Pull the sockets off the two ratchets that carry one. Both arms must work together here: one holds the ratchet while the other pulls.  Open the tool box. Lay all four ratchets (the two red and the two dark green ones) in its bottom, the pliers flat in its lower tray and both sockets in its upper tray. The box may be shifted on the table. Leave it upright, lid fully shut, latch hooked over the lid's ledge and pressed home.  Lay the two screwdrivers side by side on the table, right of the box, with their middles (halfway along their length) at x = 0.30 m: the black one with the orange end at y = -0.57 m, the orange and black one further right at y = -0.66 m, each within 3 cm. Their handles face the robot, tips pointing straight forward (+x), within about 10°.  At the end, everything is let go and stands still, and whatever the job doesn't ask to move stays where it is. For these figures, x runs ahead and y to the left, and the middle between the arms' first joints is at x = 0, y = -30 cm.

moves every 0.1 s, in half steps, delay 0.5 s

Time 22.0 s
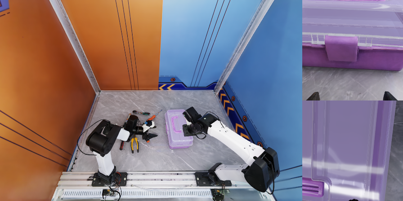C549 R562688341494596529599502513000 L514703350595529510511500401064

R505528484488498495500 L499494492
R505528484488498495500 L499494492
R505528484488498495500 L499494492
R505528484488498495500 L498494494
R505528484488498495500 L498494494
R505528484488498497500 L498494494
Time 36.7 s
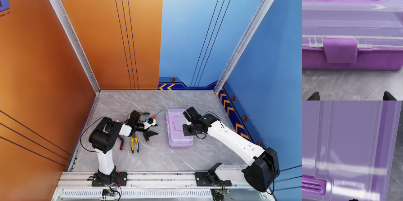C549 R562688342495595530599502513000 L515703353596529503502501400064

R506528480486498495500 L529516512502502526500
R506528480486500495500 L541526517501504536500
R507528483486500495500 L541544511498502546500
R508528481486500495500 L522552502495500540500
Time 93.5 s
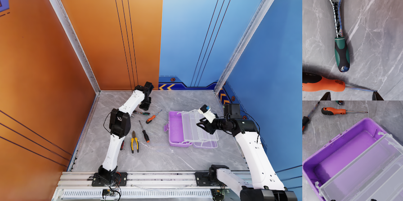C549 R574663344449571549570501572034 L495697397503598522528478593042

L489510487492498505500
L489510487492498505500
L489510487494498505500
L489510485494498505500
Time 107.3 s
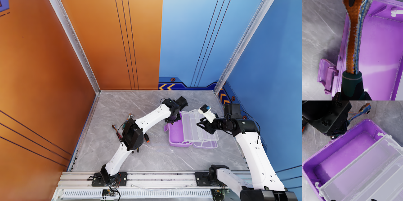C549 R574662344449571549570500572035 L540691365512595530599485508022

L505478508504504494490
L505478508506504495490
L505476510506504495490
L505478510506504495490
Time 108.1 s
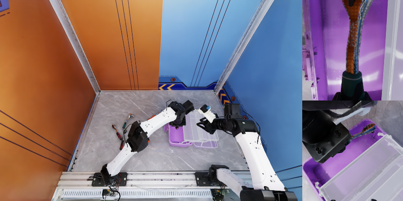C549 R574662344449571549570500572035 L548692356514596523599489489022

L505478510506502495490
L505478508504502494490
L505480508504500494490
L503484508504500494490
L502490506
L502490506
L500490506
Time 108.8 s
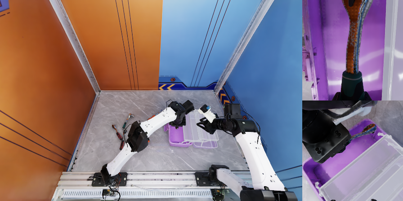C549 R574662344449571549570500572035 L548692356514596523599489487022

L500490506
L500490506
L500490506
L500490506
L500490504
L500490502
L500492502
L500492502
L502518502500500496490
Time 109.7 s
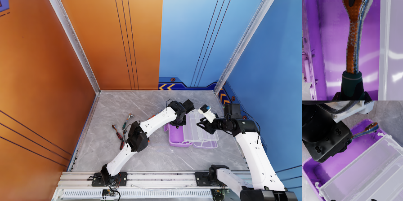C549 R574662344449571549570500572035 L549691357515596524598487487022

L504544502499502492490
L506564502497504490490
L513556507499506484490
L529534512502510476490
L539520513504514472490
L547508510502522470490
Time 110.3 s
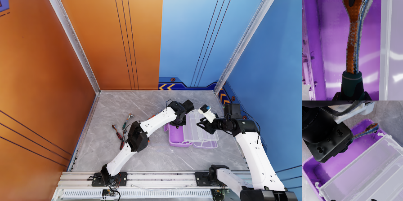C549 R574662344449571549570500572035 L549694357515596523598488487022

L550504506500528470490
L540498505502522474490
L528500502501514482490
L516502501501508488490
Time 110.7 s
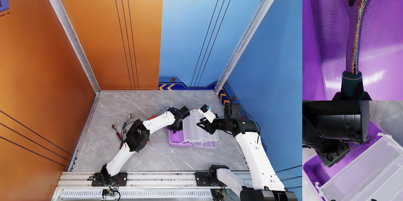C549 R574662344449571549570500572035 L547710356515597518598488485022

L512498501501506490490
L510502501501504492490
L506504500500502494490
L506502500
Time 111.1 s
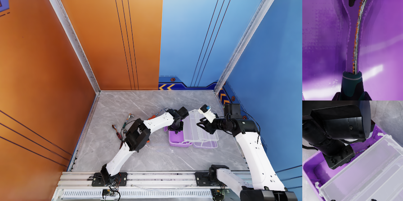C549 R574662344449571549570500572035 L552713357525595516595479476022

L504504500
L502506498
L502506498
L500506496498500498514
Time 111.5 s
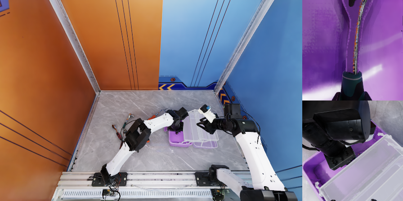C549 R574662344449571549570500572035 L553715357529595515593476473022

L500504496498500498509
L500504496498500498507
L498504496
L496506494
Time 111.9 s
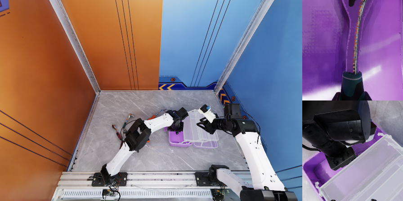C549 R574662344449571549570500572035 L553715357530594516593475473022

L496506494
L496506494
L488480495500492504500
L478456496501482508500
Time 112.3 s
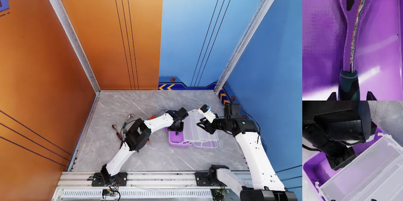C549 R574662344449571549570500572035 L554715358530594516593475473030

L472426496503476512500
L470396498507472513500
L468376495509474513500
L467370489509478513500
L443392481505478514500
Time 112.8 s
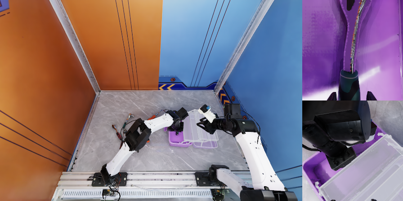C549 R574662344449571549570500572035 L553715358530594516593475473030

L418420477503476516500
L376464472501470518500
L354492474501466518500
L341508483503462514500
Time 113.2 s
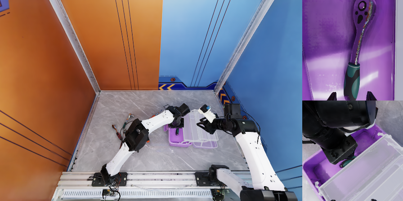C549 R574662344449571549570500572035 L551703360524594523596480483030

L352506500507458509500
L359504505512460505504
L363504503512460505500
L362506499512462505500
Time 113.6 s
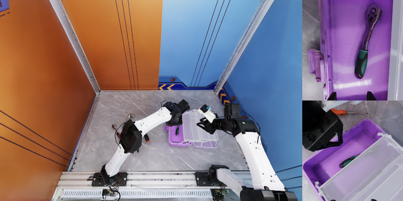C549 R574662344449571549570500572035 L540691356515595527599487491030

L360508499511462507500
L358512497511462507500
L356512494509462509500
L354514492509462509505
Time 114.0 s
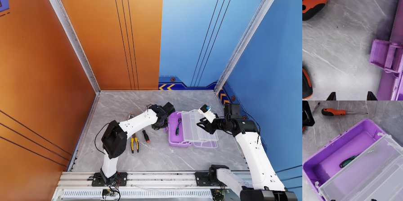C549 R574662344449571549570500572035 L515693354503596529599494509032

L354514492507464511505
L354516490507464511500
L354516488507466513500
L361518487505470512500
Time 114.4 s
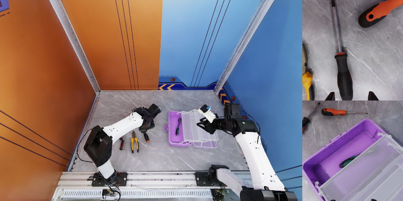C549 R574662344449571549570500572035 L492694353495594533596496526033

L369518487505474514500
L395516489503482512500
L415514489501486512500
L450510492499494508500
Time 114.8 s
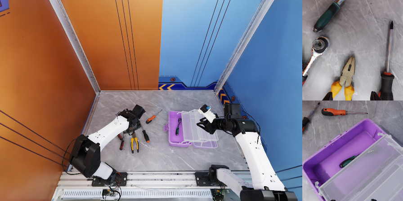C549 R574662344449571549570500572035 L469695352486593534589497546038

L474510494499498508500
L489510493498502506500
L493510491498500506500
L493510491
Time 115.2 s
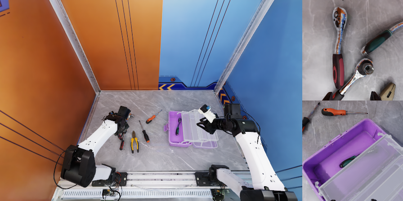C549 R574662344449571549570500572035 L449697350477591533580499560038

L493510489
L493510491
L493510489
L493510489
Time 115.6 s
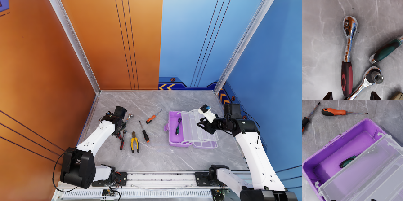C549 R574662344449571549570500572035 L445696351475591534579499561038

L493510489
L493510489
L493510489
L493508491
L494504496
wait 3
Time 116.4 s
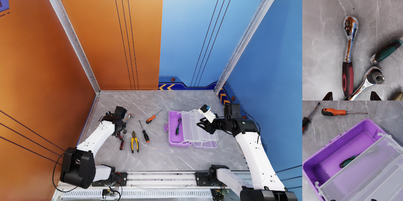C549 R574662344449571549570500572035 L444697350474591534579500561038

L494530505500504500500
L487560511500508500500
L485580517500510500500
L488582525500510498500
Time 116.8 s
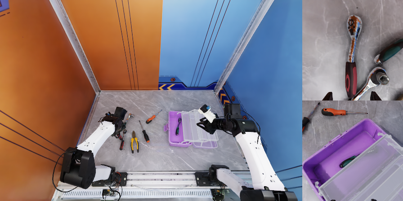C549 R574662344449571549570500572035 L444698350473590533579501561038

L500570530504510496500
L506560527506508495500
L510546523506506495500
L509538519504504494500
L509528517504502494500
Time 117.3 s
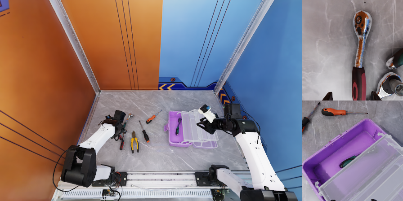C549 R574662344449571549570500572035 L441707349472591532580504560038

L507524513502502494500
L507520509500502494500
L506520504498502494500
L506522502498502494500
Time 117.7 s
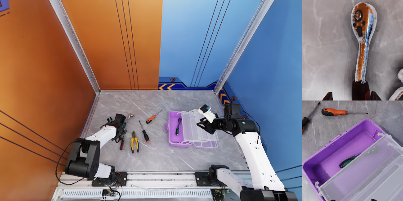C549 R574662344449571549570500572035 L440716351472590533582504558038

L506522500496502496500
L506522500496502496500
L506522502496502496500
L506518500496502496462
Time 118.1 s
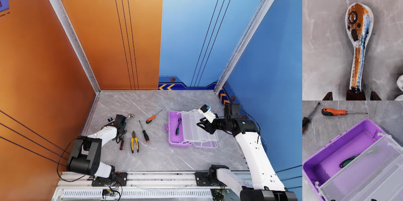C549 R574662344449571549570500572035 L440718352472589535582503558038

L506516500496502496462
L506512498496502496482
L506512498496502496481
L506512498496502496481
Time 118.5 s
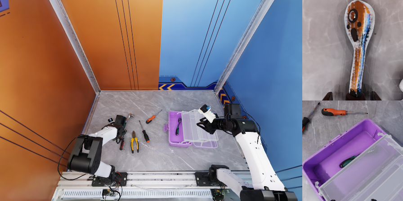C549 R574662344449571549570500572035 L440720352472589535582503558038

L506512498496502496490
L506512498496502496490
L506472498496502496490
L506432496496502496490
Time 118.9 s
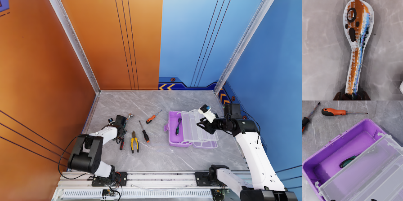C549 R574662344449571549570500572035 L440720353472589535582502558020

L522404496496504494490
L536384503500506494490
L578406498496516494490
L613436487491524491490
L638458479487526489490
L642466479487524489490
L646466484489522487490
L645464488491522487490
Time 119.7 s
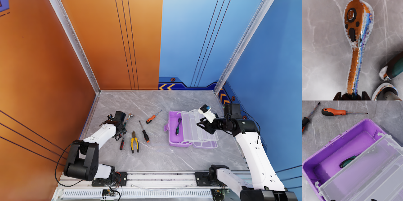C549 R574662344449571549570500572035 L444708354475590537584501555020

L645460490491522487490
L647460490491524487490
L647460488489524487490
L648462486489526487490
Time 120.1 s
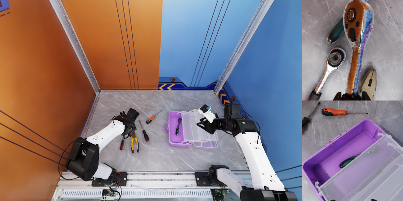C549 R574662344449571549570500572035 L463702352484592536592500540020

L646462486489526487490
L646462484489528487490
L646464484489526489490
L648466482489526489490
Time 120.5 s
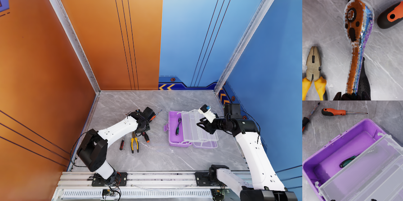C549 R574662344449571549570500572035 L491697351497594534598496521020

L640474481491524491490
L630478478491522493490
L602484480490518495490
L580484480492514497490
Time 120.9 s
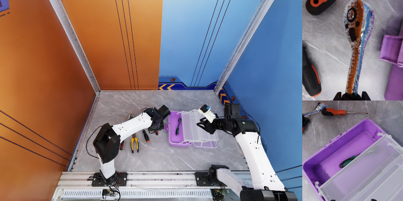C549 R574662344449571549570500572035 L515693351508595530599490505020

L539486483494508500490
L515486485494504502490
L501488486
L501486490
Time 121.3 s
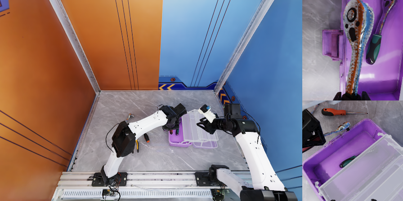C549 R574662344449571549570500572035 L540690350517595526599484493020

L503488492
L505488492
L506488495
L506488495
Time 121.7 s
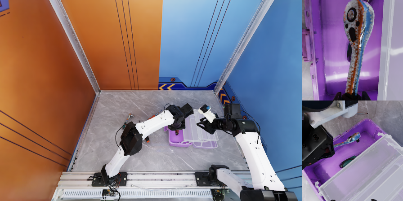C549 R574662344449571549570500572035 L547690349518595524598484490020

L506488495
L506488495
L506488495
L506488495
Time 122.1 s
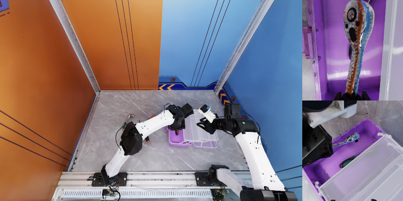C549 R574662344449571549570500572035 L546690349517596523598485490020

L506488495
L506488495
L506488495
L506490495
L506490495
L506492496
L506492496
L506492495
L506492496
